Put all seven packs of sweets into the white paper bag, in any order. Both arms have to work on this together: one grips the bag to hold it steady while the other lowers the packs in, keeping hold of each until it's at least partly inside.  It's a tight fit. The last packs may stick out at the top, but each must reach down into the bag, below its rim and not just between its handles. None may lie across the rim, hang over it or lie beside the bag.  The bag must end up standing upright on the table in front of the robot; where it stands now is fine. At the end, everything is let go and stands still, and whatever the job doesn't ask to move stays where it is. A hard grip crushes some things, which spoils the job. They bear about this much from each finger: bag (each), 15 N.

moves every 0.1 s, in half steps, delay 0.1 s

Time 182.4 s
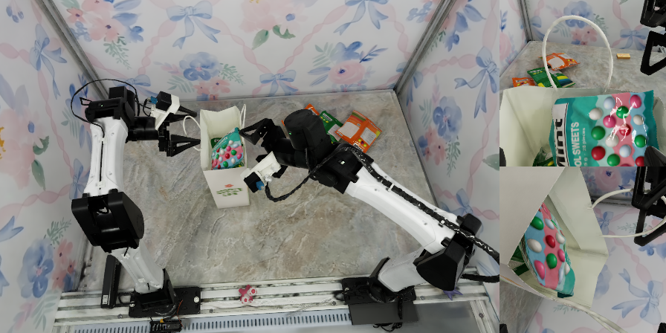C561 R494660355426548547459412525093 L459660370595524518519498402086

L498504500500500502495
L500504498500500502495
L500504498500500502495
L500504498500500502495
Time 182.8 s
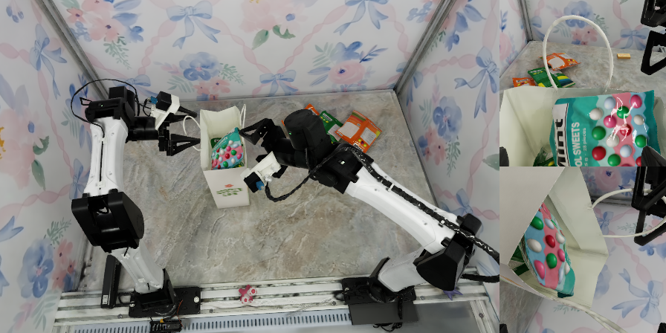C561 R494660355426548547459412525093 L459660370595524518519498402083

L500504500500500502508
hold
hold
hold
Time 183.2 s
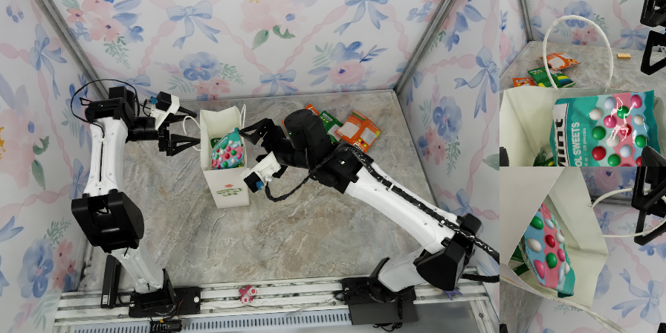C561 R494660355426548547459412525093 L459660370595524518519498402083

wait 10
R504504498487516521460
R506508494472530540460
R510504493463544558460
R510470495464552572460
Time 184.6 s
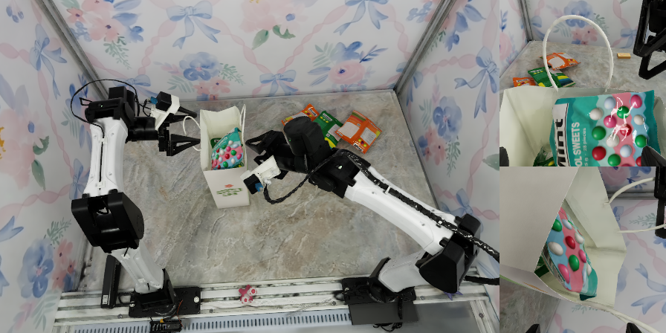C561 R495668355428550548466414538049 L459660370595524518519498402083

R506444496465554582463
R506440498465556586482
R508446502463558586500
R508452502463558586500
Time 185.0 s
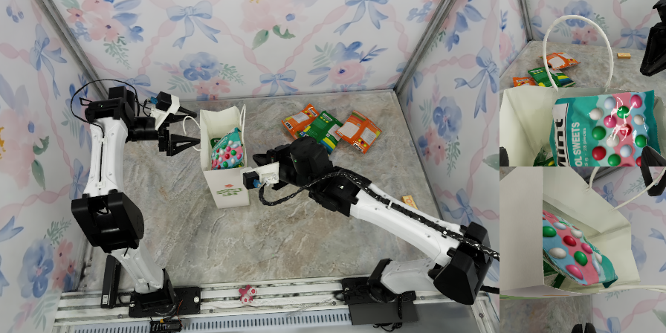C561 R497670353429540558504420560003 L459660370595524518519498402083

R510454505461560584500
R512456507463560584500
R513456511463560584500
R513460511463560584500
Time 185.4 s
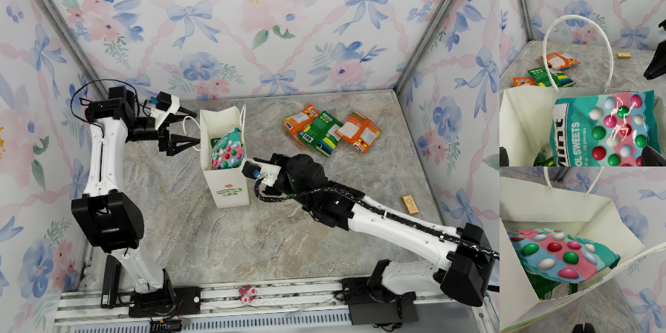C561 R497671351436532569545443569003 L459660370595524518519498402083

R511464513463560582500
R509474515463558580500
R503488518461558578500
R499498520462556574500
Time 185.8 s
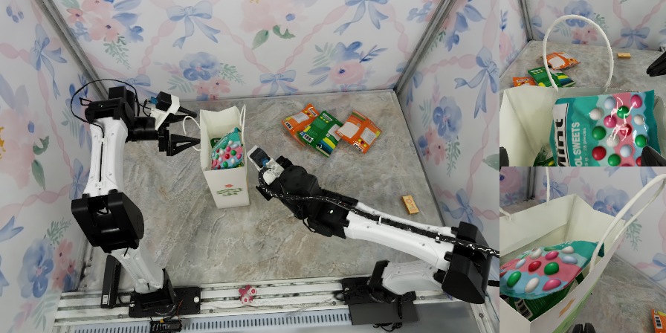C561 R497670352446527580577476560003 L459660370595524518519498402083

R497494520462556574500
R495480520464556576500
R497474516470550568500
R499478514475542557500
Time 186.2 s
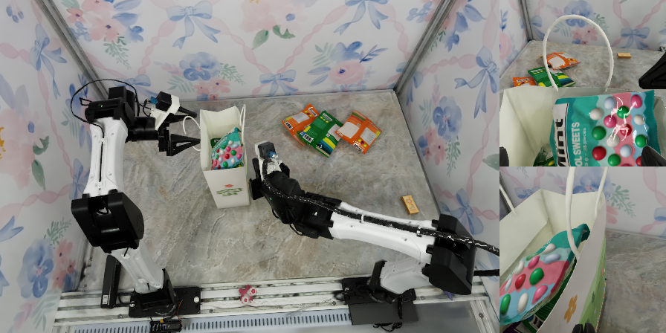C561 R496674354459530586591513539003 L459660370595524518519498402083

R504484508484528537500
R504484506493518522500
R502482504497510512500
R500478504502506508500
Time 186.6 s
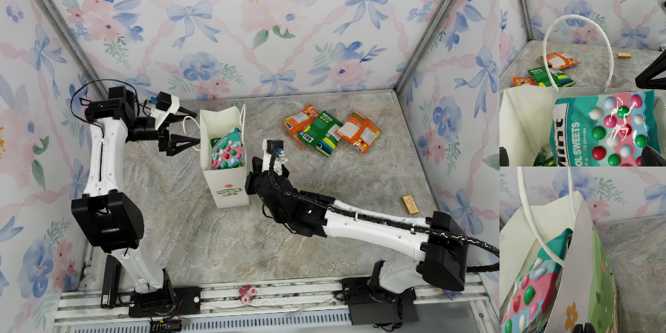C561 R497674355466532588592532524003 L459660370595524518519498402083

R496478504502504506500
R496476504504504504500
R496480502
R498488500
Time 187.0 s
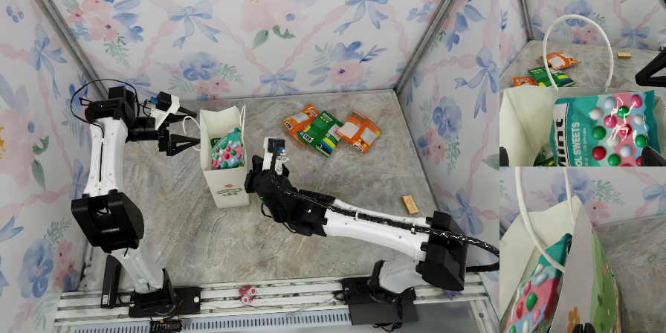C561 R497672355467531589591534522003 L459660370595524518519498402083

hold
hold
hold
hold
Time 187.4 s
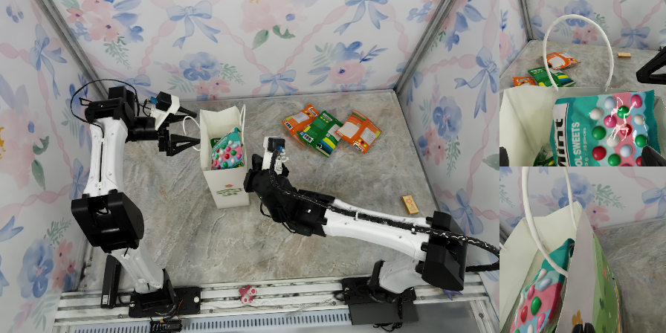C561 R496671355467531589591534522003 L459660370595524519520498402083

R494500502
R488500501
R482502501
R482502499
R488500499
R490498499
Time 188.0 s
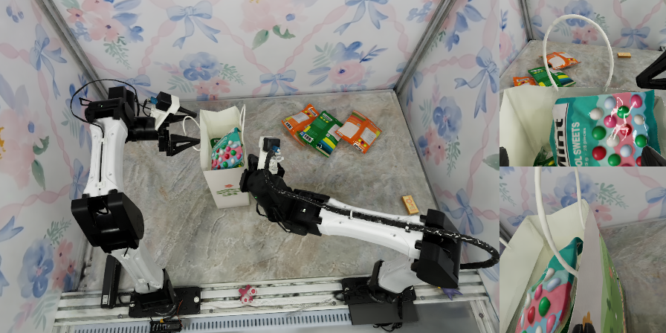C561 R494672355467531589591534522003 L459660370595524519520498402083

R490494501
R486494501
R484496501
R484496501
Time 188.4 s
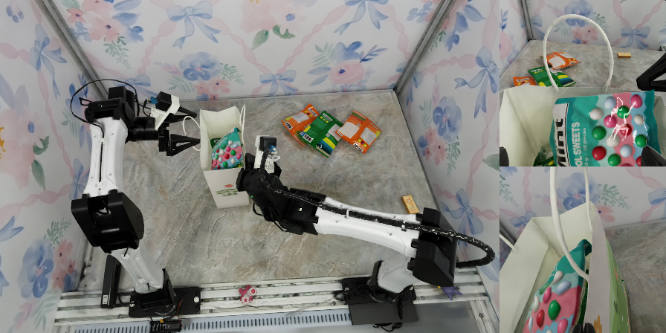C561 R492670355467530589591534522003 L459660370595525519520498402083

R486494501
R484492501
R486492501
R492498500
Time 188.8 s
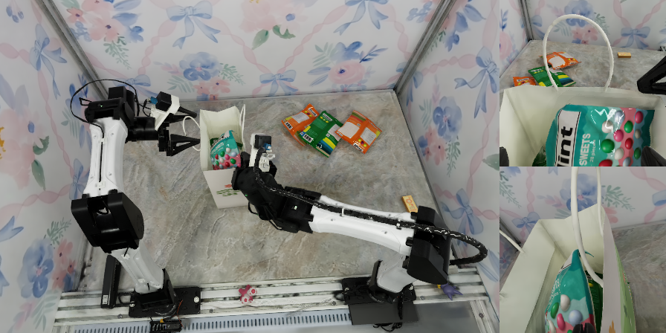C561 R489669356467530589591534522003 L459660370595525519520498402083

R492498500
R492498502
R486494503
R486492503
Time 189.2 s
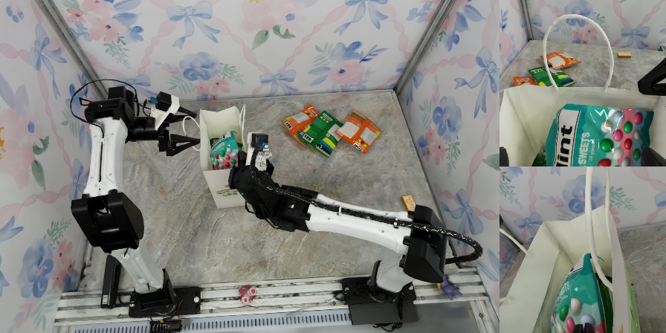C561 R487668356467530589591534522003 L459660370595525519520498402083

R492496502
R492498500
R490498499
R486496501
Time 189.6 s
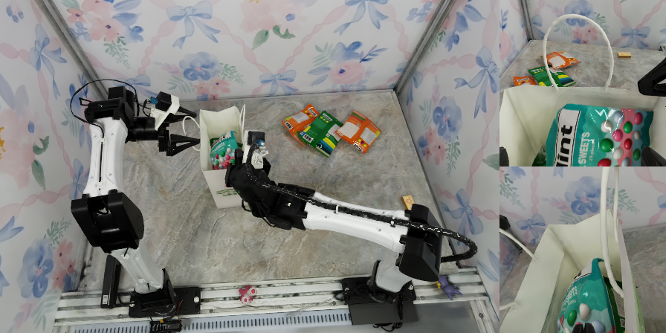C561 R485666356467530589591534522003 L459660370595525519520498402083

R484496501
R492498502
R492500502
R490498501
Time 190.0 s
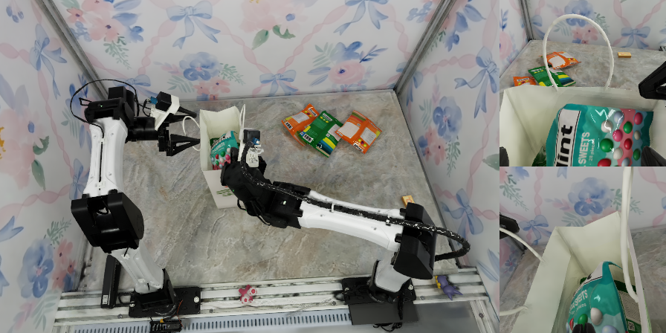C561 R483665357467530589591534523003 L459660370595525519520498402083

R486498503
R484498501
R490500499
R490500499
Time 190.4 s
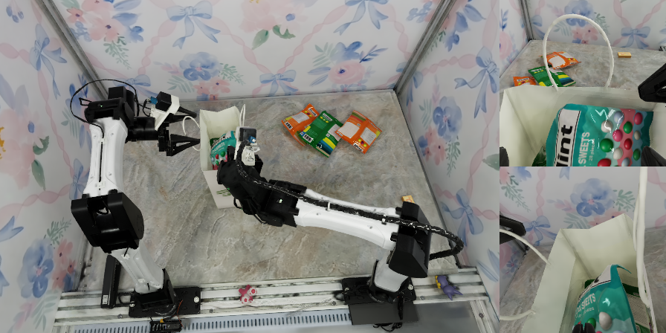C561 R480664357467530589591534523003 L459660370595525519520498402083

R488500501
R486498503
R484500503
R490502501
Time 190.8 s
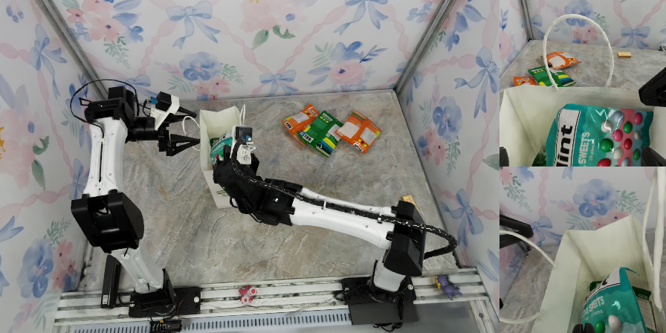C561 R478663357467530589591534523003 L459660370595525519520498402083

R490502499
R488502499
R484502501
R484502501
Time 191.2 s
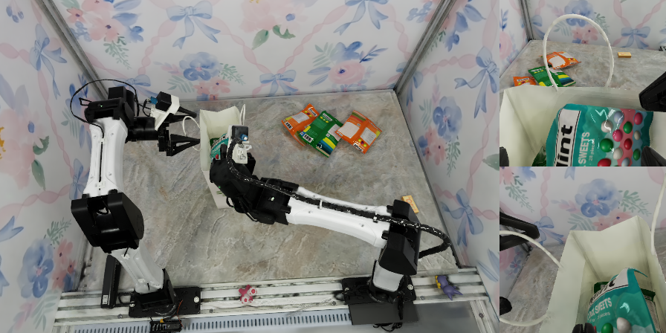C561 R476663358467530589591534523003 L459660370595525519520498402083

R490504501
R490504501
R488504501
R484504501
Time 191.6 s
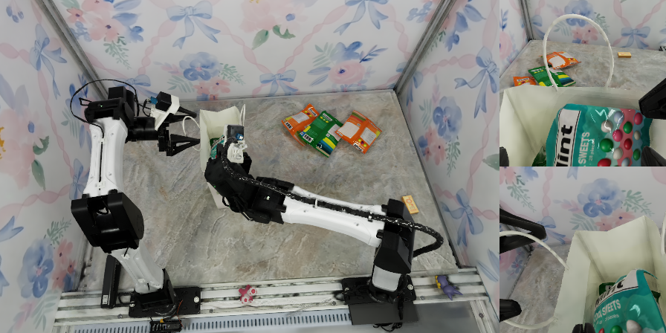C561 R474663358467530589591534522003 L459660370595525519520498402083

R482506499
R488506499
R488506499
R488504501
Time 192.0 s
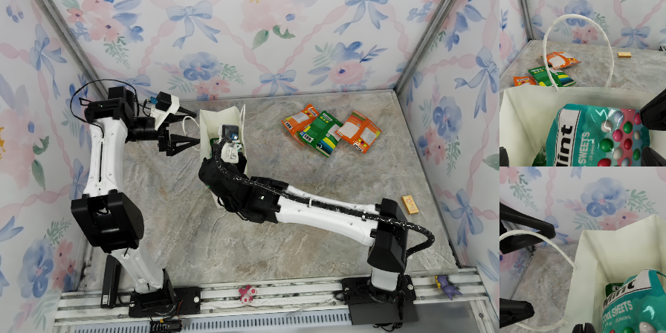C561 R471663358467530589591534523003 L459660370595525519520498402083

R490504501
R494506500
R500508500
R500506500
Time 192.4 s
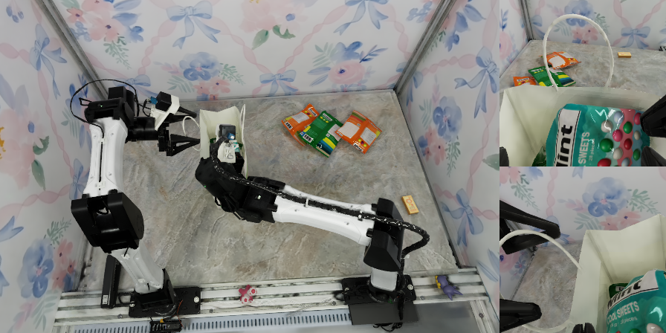C561 R470663358467530589591534522003 L459660370595525519520498402083

R500506500
R500506500
R500506500
R500504500
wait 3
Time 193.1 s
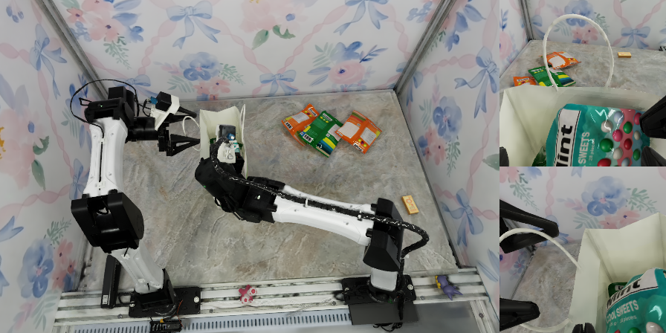C561 R470663358467531589591534522003 L459660370595525519520498402083

hold
R527494486501492486500
R552490471504484472500
R576484460506478462500
R593468453506472460500
R595460455508470462500
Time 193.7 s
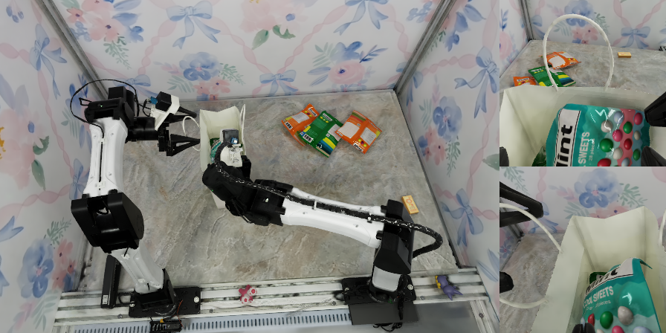C561 R476665355467535588594521527003 L459660370595525519520498402083

R594470459508470462500
R580490469506474464500
R562504473504478468500
R539508486503484478500
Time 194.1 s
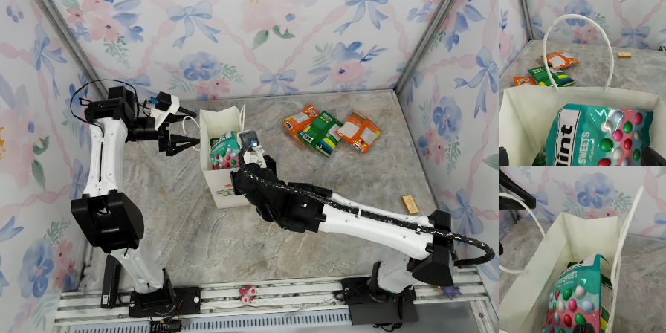C561 R489659348462536585592506538003 L459660370595525519520498402083

R524510493501490486500
R516506497500492492500
R514502499500494496500
R514500499
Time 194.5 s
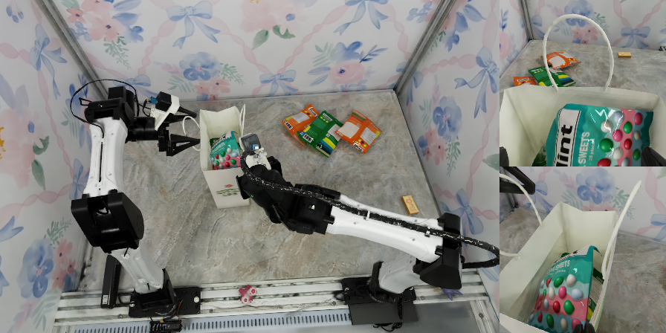C561 R491660347462538584591499542003 L459660370595525519520498402083

R514500499
R512494499
R506492498
R502496500
